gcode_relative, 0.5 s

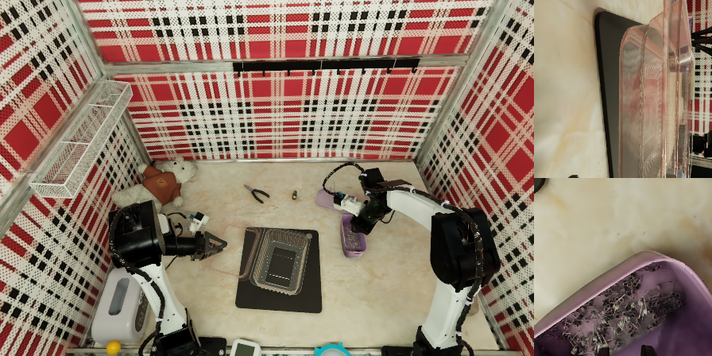R 373 -185 64, 13 18 -97, 81 -59 -1, 19. L 295 261 49, 21 -90 -39, -9 -41 91, 47. Camera -148 64 899, 66 5 -75, 5 -100 -3

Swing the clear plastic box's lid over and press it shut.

T1 G91 G1 X-8.2 Y-10.3 Z53.4 A2.2 B-2.0 C-6.4 S19.8
T2 G91 G1 X-0.7 Y-5.3 Z65.4 A1.1 B0.1 C0.1 S74.7
